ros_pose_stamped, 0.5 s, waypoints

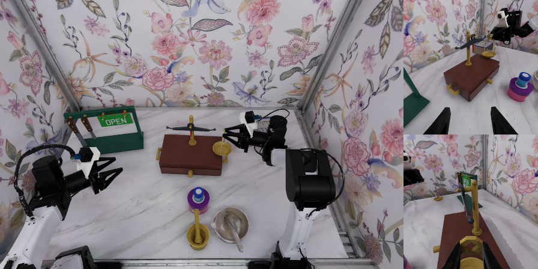R 430 -149 187, 26 96 -3, 96 -26 -7, 25. L 276 224 211, 60 -78 -18, -79 -61 1, 48. Camera -144 -53 865, 64 0 -77, -1 -100 0
right_pose: {position: {x: 0.4302, y: -0.1488, z: 0.1866}, orientation: {x: -0.585, y: -0.415, z: -0.539, w: 0.442}}
right_gripper: {position: 0.0248}
left_pose: {position: {x: 0.2755, y: 0.2242, z: 0.2109}, orientation: {x: 0.691, y: -0.335, z: 0.573, w: 0.287}}
left_gripper: {position: 0.0477}

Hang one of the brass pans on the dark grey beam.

right_pose: {position: {x: 0.4378, y: -0.1288, z: 0.1938}, orientation: {x: -0.560, y: -0.437, z: -0.556, w: 0.431}}
right_gripper: {position: 0.0000}
left_pose: {position: {x: 0.2755, y: 0.2242, z: 0.2107}, orientation: {x: 0.691, y: -0.335, z: 0.572, w: 0.287}}
left_gripper: {position: 0.0476}
